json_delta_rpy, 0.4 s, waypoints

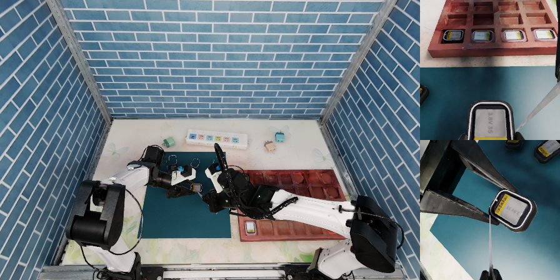R 225 62 141, 33 66 -68, 51 -73 -46, 3. L 284 116 105, 0 -86 -51, -100 0 0, 36. Camera -121 65 881, 64 -2 -77, -1 -100 2

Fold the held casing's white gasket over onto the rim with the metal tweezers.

{"right": {"position": {"x": -24.6, "y": -26.8, "z": -32.8}, "rotation": {"roll": -8.3, "pitch": -10.5, "yaw": 4.0}, "grip": 0.00}, "left": {"position": {"x": -0.1, "y": 0.0, "z": 0.0}, "grip": 0.31}}
